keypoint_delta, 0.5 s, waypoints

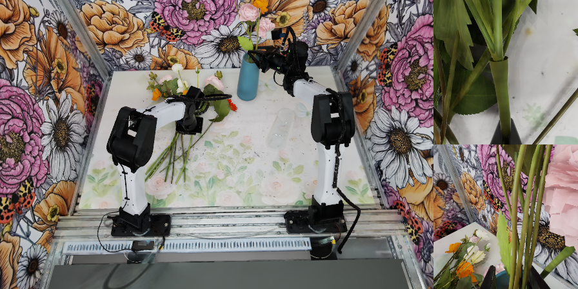R 125 643 761, -80 1 60, 59 18 79, 30. L -123 864 536, 2 98 19, 99 0 -10, 4. Camera 888, -2 88 48, 100 2 0

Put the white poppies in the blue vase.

R543489468497500496502502503 L486469513522498477532503476
